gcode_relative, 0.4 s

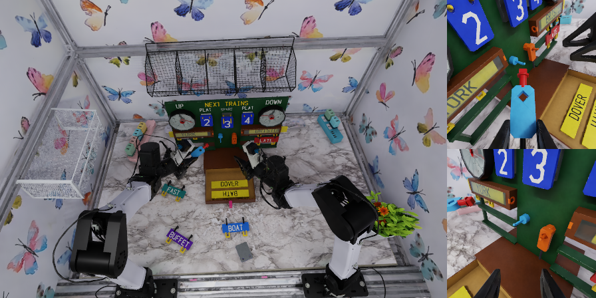R 431 -29 147, 76 62 -18, 64 -77 4, 43. L 416 152 175, 61 -68 -40, -78 -59 -19, 26. Camera -89 36 945, 57 0 -82, -3 -100 -2

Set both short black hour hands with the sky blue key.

T1 G91 G1 X-14.2 Y-2.3 Z9.8 A0.2 B-5.5 C15.3 S44.4
T2 G91 G1 X-0.7 Y-25.3 Z13.4 A5.8 B-0.5 C-14.2 S14.0
